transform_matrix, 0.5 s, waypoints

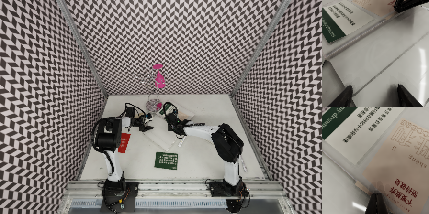R 393 -21 57, 63 3 -78, 3 -100 -1, 0. L 410 149 37, 24 -80 -56, -97 -24 -9, 63. Camera -108 61 881, 63 1 -78, 0 -100 -1
right matrix: 0.776 0.027 0.630 0.393 0.012 -1.000 0.029 -0.021 0.631 -0.015 -0.776 0.057; gripper: 0.000
left matrix: 0.064 -0.968 0.243 0.410 -0.558 -0.236 -0.795 0.149 0.827 -0.085 -0.556 0.037; gripper: 0.063

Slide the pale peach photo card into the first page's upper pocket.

right matrix: 0.793 0.032 0.609 0.402 0.026 -0.999 0.019 -0.031 0.609 0.001 -0.793 0.047
left matrix: 0.097 -0.968 0.230 0.405 -0.595 -0.242 -0.767 0.151 0.798 -0.063 -0.599 0.022; gripper: 0.065
